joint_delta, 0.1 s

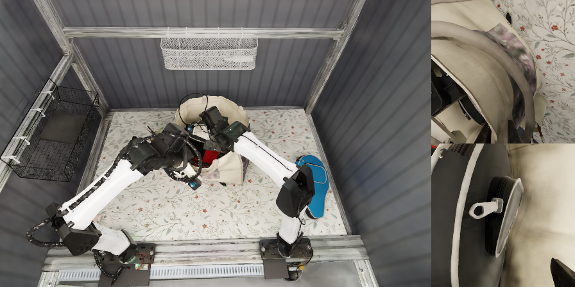R joints 40 104 101 -46 20 -48, 405 -31 242, 68 14 -72, 73 -21 64, 93. L joints -47 83 94 -69 -6 101, 247 66 284, 44 -32 -84, -44 74 -51, 14. Camera -161 -16 970, 57 -3 -82, -3 -100 1

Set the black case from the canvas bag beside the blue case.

R502502500499502500501 L500500500500500500486
